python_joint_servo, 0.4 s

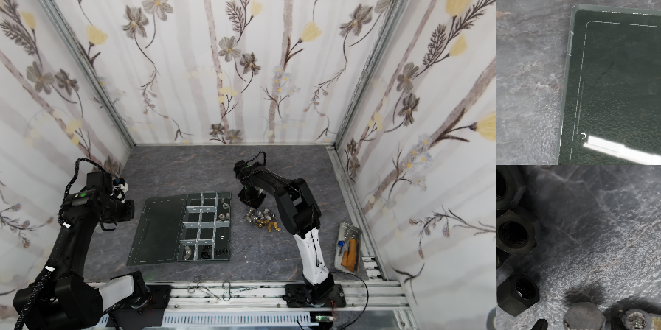R joints 31 123 93 -60 0 63, 345 -91 29, 0 -1 -100, -52 -85 1, 38. L joints 16 67 59 -64 3 5, 238 365 162, 32 5 -95, 16 -99 0, 20. Camera -130 -74 887, 64 0 -77, -1 -100 0
right.servo_j([0.546, 2.143, 1.625, -1.049, -0.002, 1.097])
right.gripper.move(0.038)
left.servo_j([0.283, 1.166, 1.034, -1.109, 0.054, 0.082])
left.gripper.move(0.020)

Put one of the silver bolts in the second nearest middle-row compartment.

right.servo_j([0.547, 2.156, 1.591, -1.007, -0.003, 1.097])
right.gripper.move(0.039)
